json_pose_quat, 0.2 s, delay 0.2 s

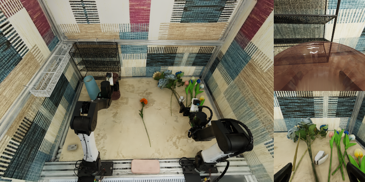R 369 -307 126, 99 -4 -13, -4 -100 -2, 92. L 562 237 167, 97 -10 -21, -10 -99 0, 66. Camera -115 65 884, 62 -1 -78, -2 -100 0
{"right": {"position": [0.369, -0.307, 0.126], "rotation": [0.006, 0.750, -0.023, 0.661], "gripper": 0.092}, "left": {"position": [0.562, 0.237, 0.167], "rotation": [0.032, 0.777, -0.040, 0.627], "gripper": 0.066}}

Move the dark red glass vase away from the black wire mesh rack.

{"left": {"position": [0.556, 0.237, 0.204], "rotation": [0.033, 0.755, -0.038, 0.654], "gripper": 0.025}}
